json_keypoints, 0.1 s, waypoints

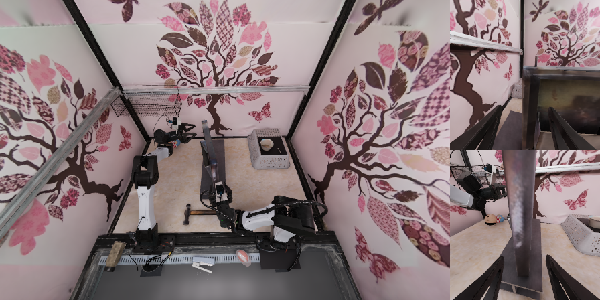R 217 -20 195, 97 22 -5, 22 -98 2, 67. L 539 127 286, 21 -97 15, -98 -21 2, 74. Camera -139 -58 899, 65 0 -76, -2 -100 -1
{"right": {"points": [99.8, -46.3, 201.0, 207.3, 22.3, 194.4, 226.3, -62.7, 195.7]}, "left": {"points": [513.0, 242.9, 268.4, 492.8, 117.1, 287.0, 584.5, 137.1, 285.5]}}

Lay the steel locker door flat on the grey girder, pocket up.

{"right": {"points": [117.7, -38.7, 200.0, 225.4, 29.1, 193.2, 244.0, -54.8, 195.0]}, "left": {"points": [516.6, 210.9, 267.7, 496.6, 85.0, 285.9, 587.9, 105.0, 284.9]}}
